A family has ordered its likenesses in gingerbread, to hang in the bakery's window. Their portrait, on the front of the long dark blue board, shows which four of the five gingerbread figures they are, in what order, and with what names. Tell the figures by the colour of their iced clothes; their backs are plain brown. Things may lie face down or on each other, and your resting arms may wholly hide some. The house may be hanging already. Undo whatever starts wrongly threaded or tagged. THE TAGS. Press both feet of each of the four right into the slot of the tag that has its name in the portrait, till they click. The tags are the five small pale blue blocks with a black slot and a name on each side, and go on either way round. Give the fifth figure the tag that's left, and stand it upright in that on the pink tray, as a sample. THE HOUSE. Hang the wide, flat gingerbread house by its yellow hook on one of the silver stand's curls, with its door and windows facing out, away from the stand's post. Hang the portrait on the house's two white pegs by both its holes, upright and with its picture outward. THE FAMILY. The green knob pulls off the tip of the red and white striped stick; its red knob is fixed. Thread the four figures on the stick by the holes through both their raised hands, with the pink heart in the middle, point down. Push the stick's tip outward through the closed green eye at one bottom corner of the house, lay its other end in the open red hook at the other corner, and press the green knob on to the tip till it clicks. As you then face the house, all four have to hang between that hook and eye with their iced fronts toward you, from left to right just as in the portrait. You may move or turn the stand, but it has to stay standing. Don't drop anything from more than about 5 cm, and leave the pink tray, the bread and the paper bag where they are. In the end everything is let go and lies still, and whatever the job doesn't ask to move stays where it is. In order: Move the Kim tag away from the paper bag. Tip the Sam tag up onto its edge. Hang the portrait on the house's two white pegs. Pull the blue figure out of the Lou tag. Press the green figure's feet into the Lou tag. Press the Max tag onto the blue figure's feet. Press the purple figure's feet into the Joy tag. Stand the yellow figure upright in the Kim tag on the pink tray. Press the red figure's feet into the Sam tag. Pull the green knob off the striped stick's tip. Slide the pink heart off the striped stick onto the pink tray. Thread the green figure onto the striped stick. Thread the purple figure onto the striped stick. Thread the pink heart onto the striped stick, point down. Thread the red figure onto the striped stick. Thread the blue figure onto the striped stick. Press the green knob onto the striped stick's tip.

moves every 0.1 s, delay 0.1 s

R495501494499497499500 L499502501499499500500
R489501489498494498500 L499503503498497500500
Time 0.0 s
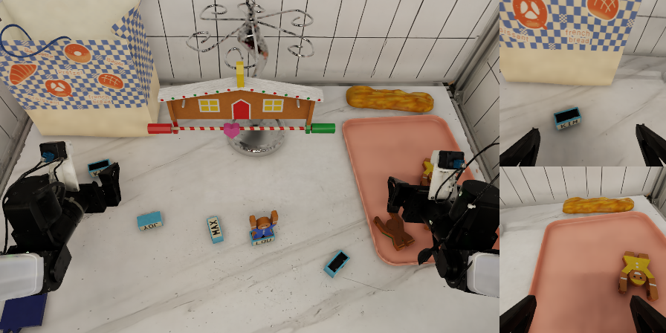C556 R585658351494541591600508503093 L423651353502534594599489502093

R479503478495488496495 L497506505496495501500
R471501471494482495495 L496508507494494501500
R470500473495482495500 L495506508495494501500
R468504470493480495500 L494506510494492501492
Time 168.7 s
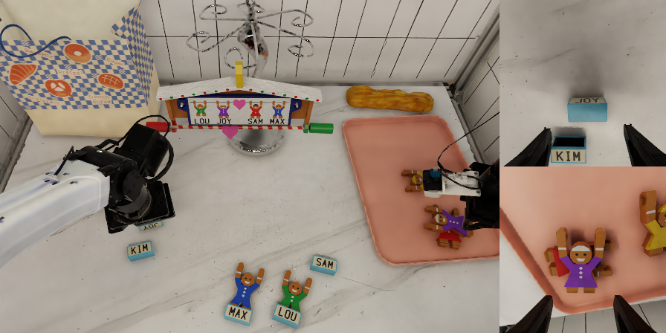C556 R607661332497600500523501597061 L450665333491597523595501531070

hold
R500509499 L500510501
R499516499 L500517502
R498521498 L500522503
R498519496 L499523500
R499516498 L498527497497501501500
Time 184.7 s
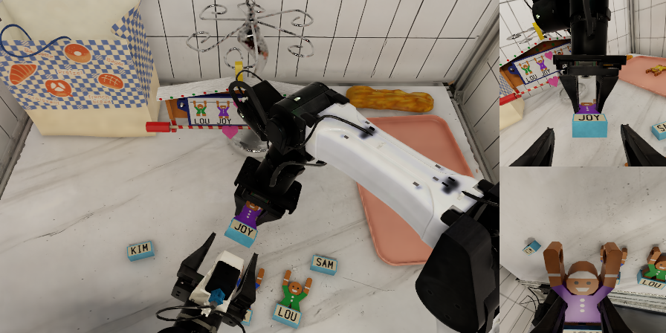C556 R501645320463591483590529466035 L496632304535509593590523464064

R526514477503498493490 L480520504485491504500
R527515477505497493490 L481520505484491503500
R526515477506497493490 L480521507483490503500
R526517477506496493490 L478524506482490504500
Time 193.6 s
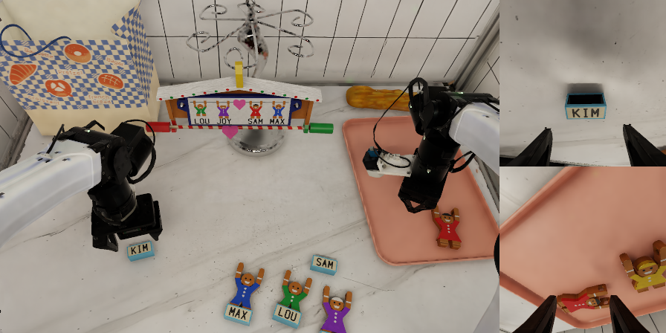C556 R588664344512599497541498591053 L448665319502599486596502528069

R520501524498477499500
R517500524498480500500
R518501522498481500500 L500500499498500499500
R516501516497483500500
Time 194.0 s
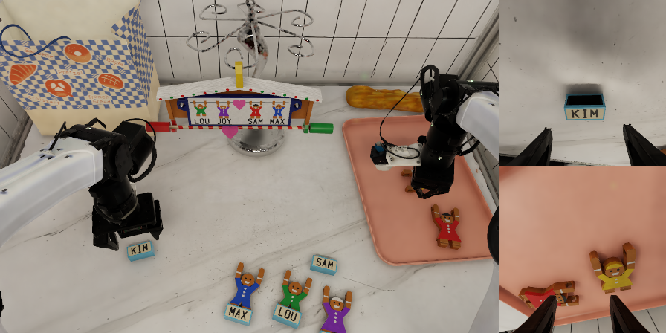C556 R594664351514599498524498597053 L449665319502599484596502528069

R514500515498484500500
R513501513498486500500
R510501510498488500500
R509501509498490501500
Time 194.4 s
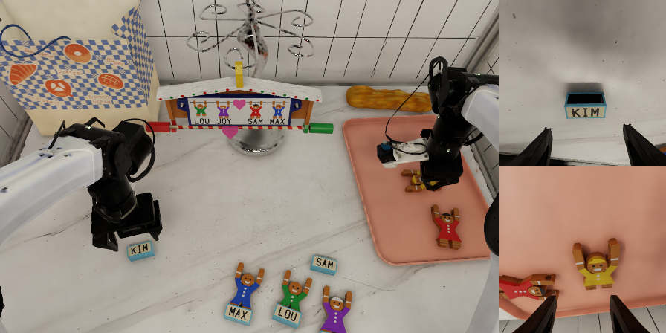C556 R597664355514599499513499599053 L449665319503599483596502528069

R507502508498491501500 L500500501499500500500
R507502508498492501500
R507502507498493501500
R507502507498493501500
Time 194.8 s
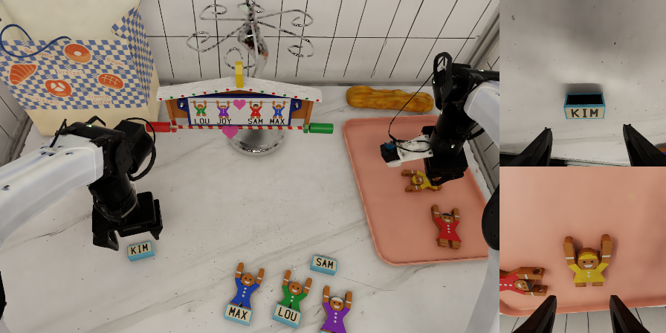C556 R599664358515599500505499600053 L449665319503598483596502528069

R506501505498495501500
R504502503498496501500
R502502501499497501500
R501502500
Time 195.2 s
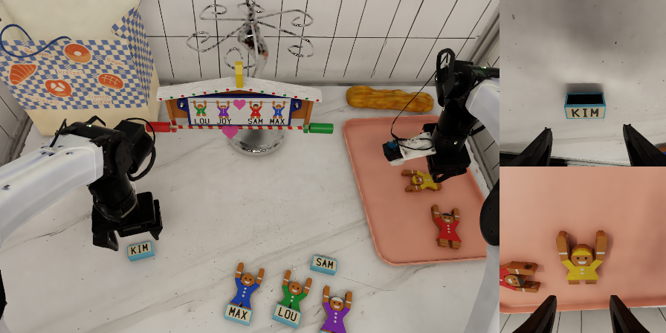C556 R601664359515599500500500600053 L449665319503598482596502528069

R501502500
R501502500
R501502500
hold
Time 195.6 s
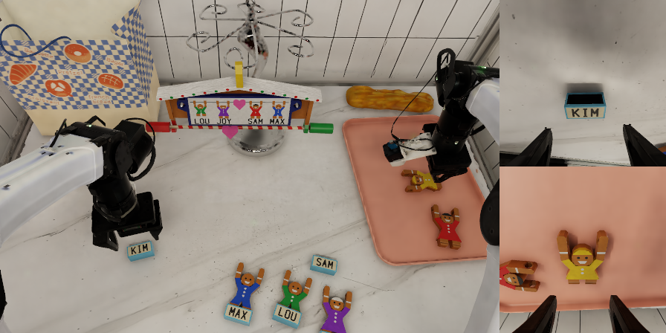C556 R601664359515599500499500600053 L449665319503598482596502528069

hold
hold
hold
hold
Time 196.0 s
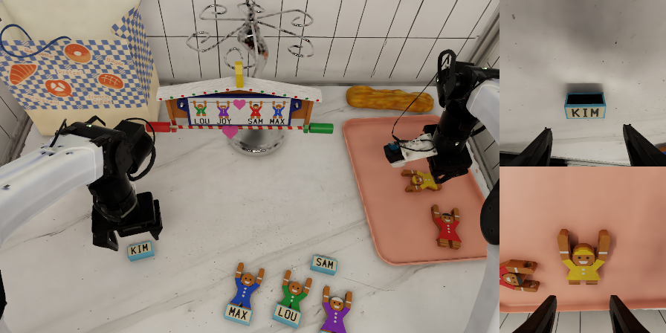C556 R602665359515599499499501600053 L449665319503598482596502528069

hold
R499508501 L500509499499500500500
R500516501 L500516498
R500521501 L500521497
R500519500 L500519497
R500517501 L501517499
R500514502 L502515501
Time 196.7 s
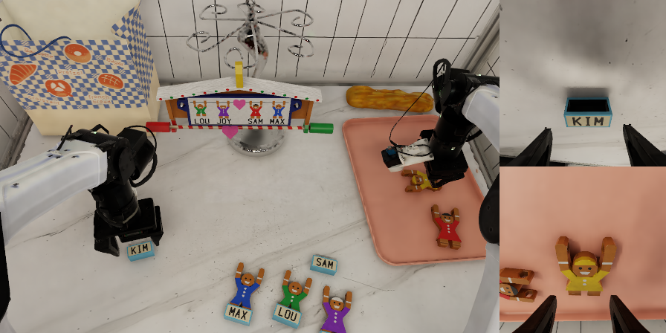C556 R601669359515599498499502600053 L448669317503598480596503528069

R500514501 L501516500
R500515501 L501516500
R501515501 L501515500
R501514501 L501515500
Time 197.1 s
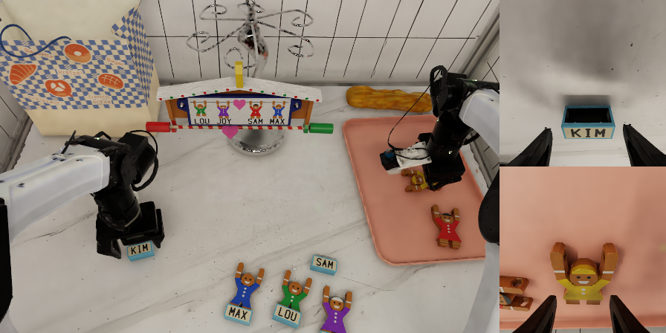C556 R602672359515599499499501600053 L448673317503598481596503528069

R501514500 L501515499501501499500
R500511500 L501512499
R500508500 L501508500
R499506500 L501506500
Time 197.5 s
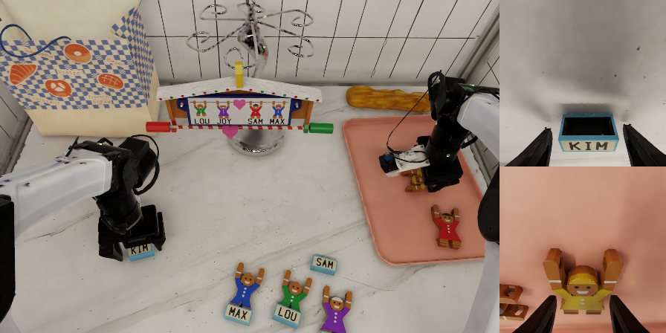C556 R602674359515599499499501600053 L448675317503598481596502527069

R499505499 L501505500
R499505499 L501505499
R499505498 L500505499
R499504499 L500505499
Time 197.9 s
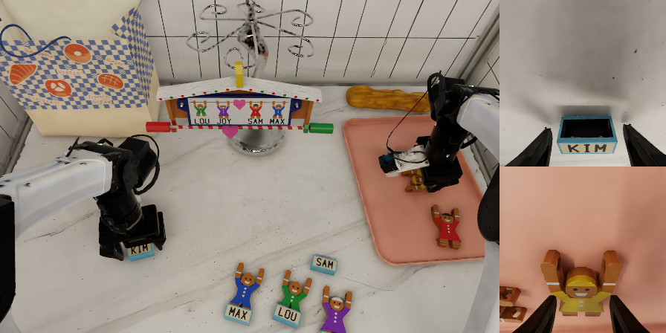C556 R602675359515599499499501600053 L449675317503598482596502527069

R499502500 L500503499
hold
hold
hold
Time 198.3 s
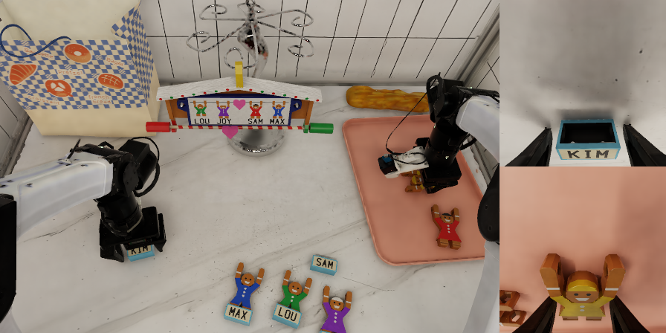C556 R602676359515599500499501600053 L449676317503598482596502527069

hold
R500500499499501500460 L500500500500500500460
R500500499499501500460 L500500500500500500460
R500500499499501500460 L500500500500500500460
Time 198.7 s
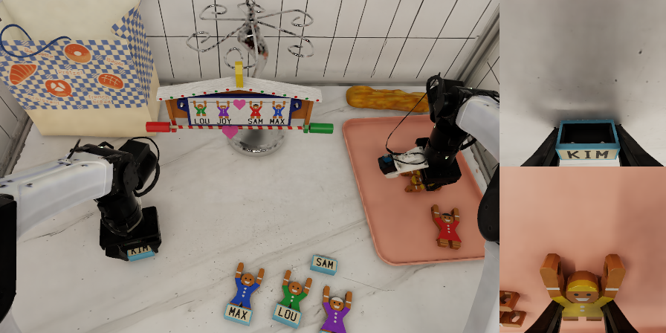C556 R602676359515599500499501600040 L449676317504598482596502527049

R500500500499500500460 L500500500500500500460
R500500500499500500460 L500500500500500500460
L500500500500500500460
R500494499 L500494500
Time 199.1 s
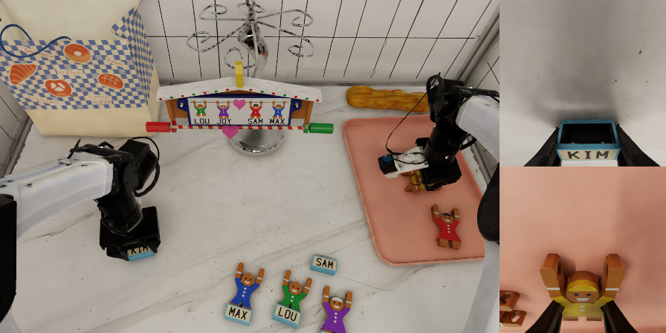C556 R602676359515599499499501600040 L449676317504598482596502527047

R500488499 L500488500
R496476497500501502490 L502477499501501499490
R492466497500501504490 L504467499502502497490
R479464491499503510490 L510464500505506493490
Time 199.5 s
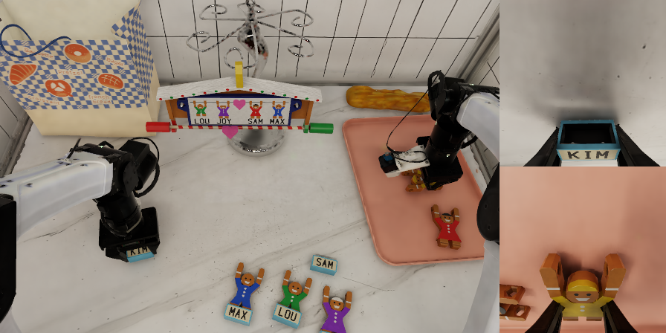C556 R601673359514599498499503600040 L449675316503598480596502527047

R468464485498504515490 L515466499508509490490
R469471484498504514490 L514475497507509491490
R465468483499504517490 L516480495507511490490
R460464484500505519490 L518484493507512488490
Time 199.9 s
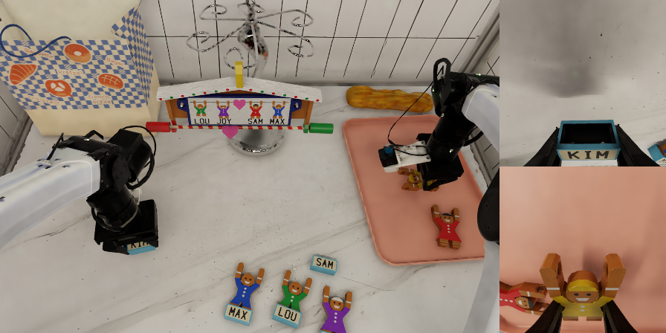C556 R595669354500600491503509600040 L452667317511599487598492519047

R462465487502504517490 L517486495507511489490
R459464486501504518490 L519485498510512487490
R456465484500505520490 L521484499511513486490
R460470484500504518490 L520485500510512487490
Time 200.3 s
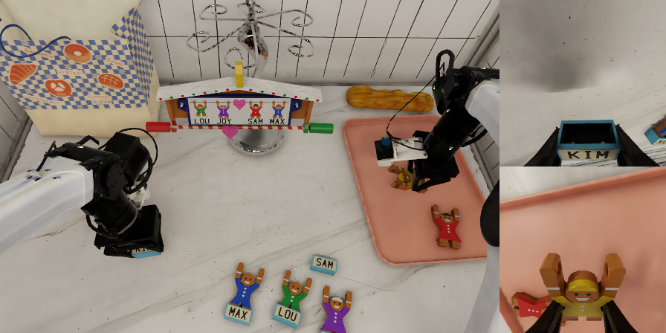C556 R586663352485598490506511599040 L455665314518598489598483510047

R458470481499504519490 L521484501511513486490
R455469479498505521490 L523483501512513485490
R460471482499504519490 L520485500511512487490
R458469481499505520490 L522483500512513486490
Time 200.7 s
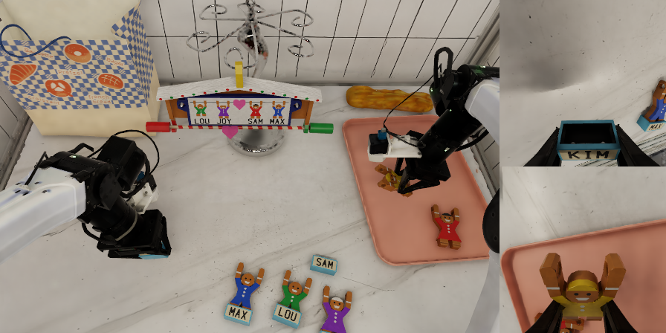C556 R576659347468594487508516598040 L460662312529596493596471498047

R455468480499505521490 L524482500513514485490
R460470482499505519490 L521484500511512486490
R457468482499505520490 L523482500512513485490
R456467482499505522490 L524481501513513484490
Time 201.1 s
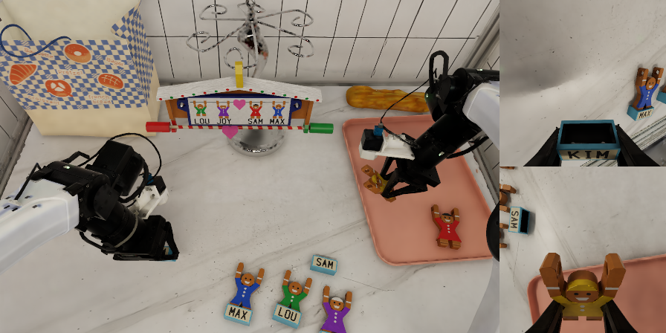C556 R566654342453587486509521597040 L465660310538592496591462485047

R461470483499504520490 L522483501512512485490
R459468483499505521490 L523481500512513484490
R456466482499506522490 L524480500513514484490
R461469484499505520490 L522481500512513485490
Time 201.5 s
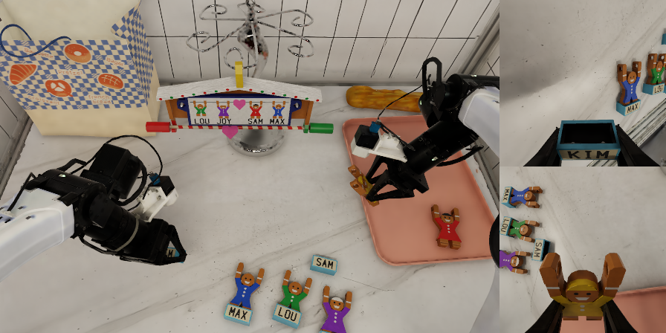C556 R555649336436575484510529595040 L470657309550587498583452471047

R459467485501505521490 L523480500513513484490
R457466487501506523490 L525479500513514483490
R463469487501505520490 L522480499512513485490
R460467488502505521490 L524478499513514484490
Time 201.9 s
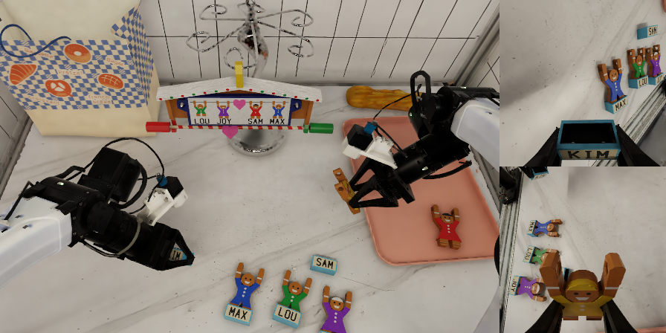C556 R545645331425564484509534594040 L474655308558582498574446460047

R459465488502506523490 L524477498514514483490
R464468489502506521490 L522479499513512484490
R462466489502506522490 L523478498513513483490
R460465490502506524490 L524476498514514482490
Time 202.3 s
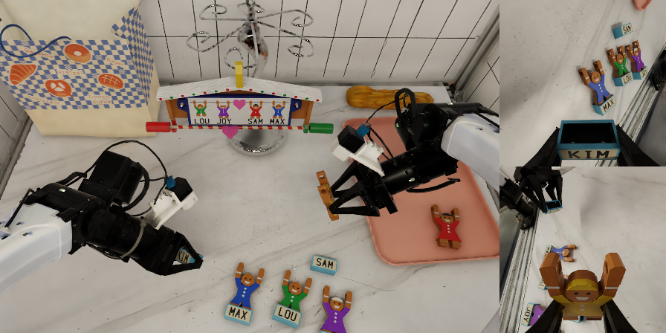C556 R535640327415550486508539592040 L479652306566575497563442449047

R465468491502505521490 L522477498513513484490
R463465490503504523490 L523476498513514483490
R462463491503505524490 L524475497514515482490
R467466491503504522490 L522477497513513483490
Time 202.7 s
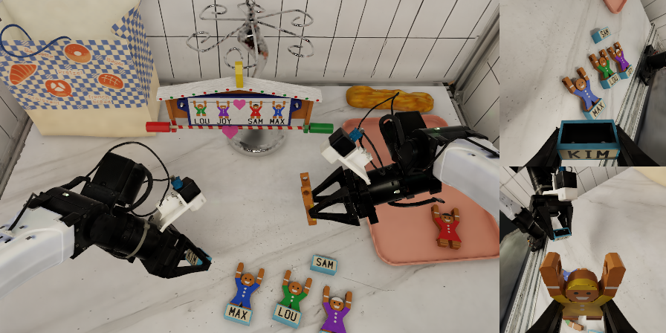C556 R525636322407536490507544590040 L483649305574567495550440438047

R465461492504504523490 L522478496513514483490
R463457495505504525490 L523477496513515482490
R468460495505503522490 L521478497512513483490
R462454491506503525490 L521479497512513483490
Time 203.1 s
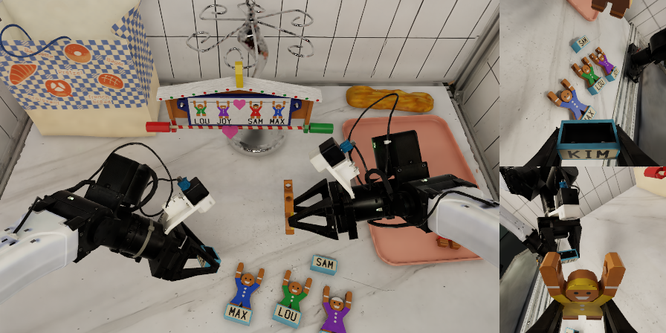C556 R516634317402521494506551586040 L488646303581558491535440428047

R460450487507504527490 L521479496512513483490
R463448486508505527490 L520481496511513484490
R464449485508506526490 L520477498510512485490
R467452486507507526490 L519475501509512486490
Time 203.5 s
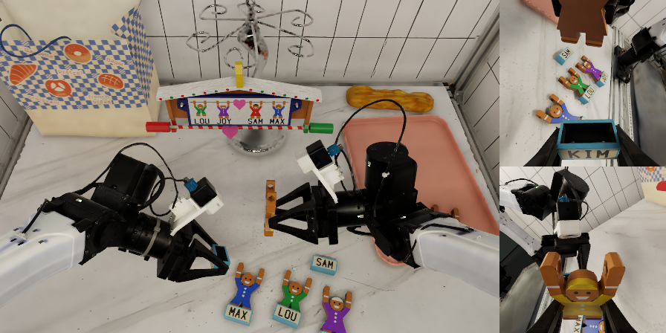C556 R508630315400508495500554584040 L493643302586550487521443421047

R476456489507507522490 L516476502508509488490
R487458495508506518490 L515472507508507489490
R497461500510506514490 L513471507507505491490
R501470502509505511490 L512471509507505492490
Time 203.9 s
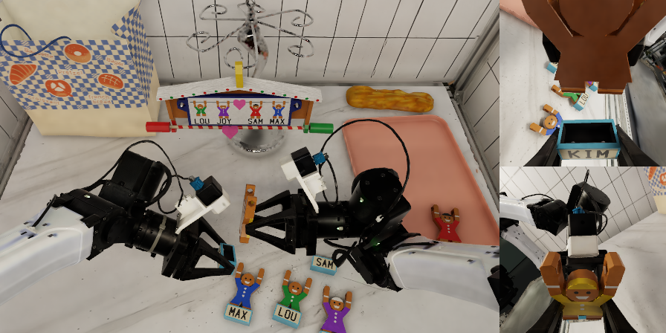C556 R500624311400495497495554584040 L496640302588545483513444418047

R502478501508504508490 L511473508506504493490
R502482500507503506490 L509478504504504494490
R502484499507503505490 L508480503503504495490
R501486499507503505490 L508480503502503495490
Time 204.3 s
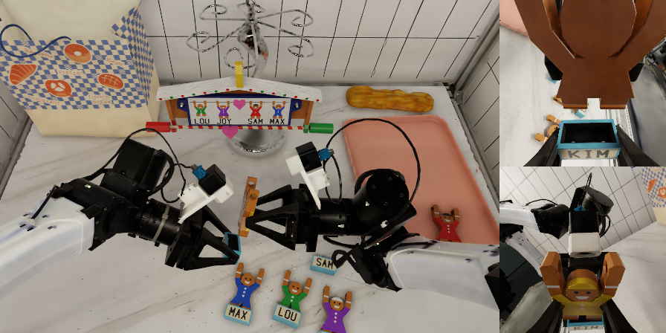C556 R500622312400491499494553584040 L497636304588544484511447416047

R501487498506502504490 L508479504502503495490
R502489499505501503490 L507480503502503495490
R501492498503500502490 L507482502502503495490
R500496498 L506485501502503495490
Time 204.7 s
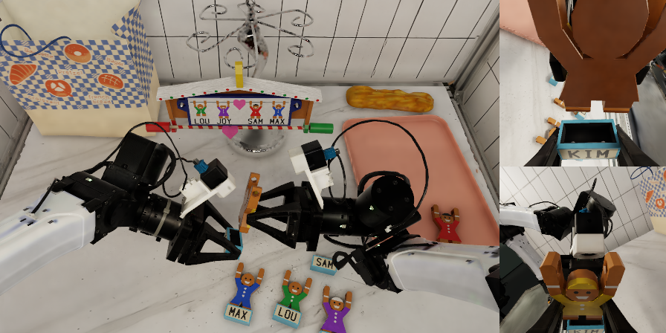C556 R500619312401488501495549587040 L498634306589543483510447416047

L506486500502503495490
L506486500502503495490
L505486500503503495490
L505487500503502496490
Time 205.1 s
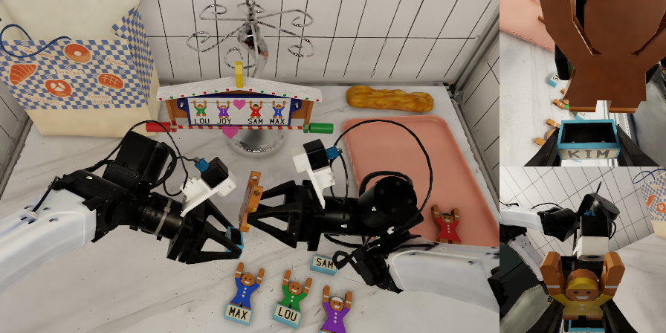C556 R500618312401487501494548588040 L498633306589542482508446416047

L503491500502501497490
L502495500
L501496501
L500496502
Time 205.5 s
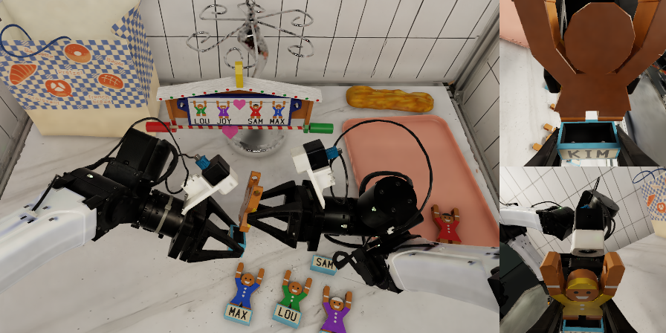C556 R500618312401487500494548588040 L499632305590540481506447415047

L500497501
L500498501
L500498501
hold
